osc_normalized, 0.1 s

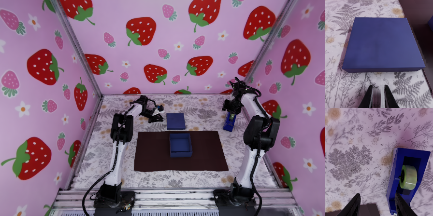R 483 -374 119, 31 1 -95, -31 -94 -11, 51. L 488 63 23, -4 -81 -58, -100 3 2, 16. Camera -117 60 882, 64 0 -77, -1 -100 0

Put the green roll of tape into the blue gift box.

[-0.004, -0.016, -0.004, -0.004, 0.012, -0.034, -0.08, 0.000, 0.000, 0.000, 0.000, 0.000, 0.000, 0.65]
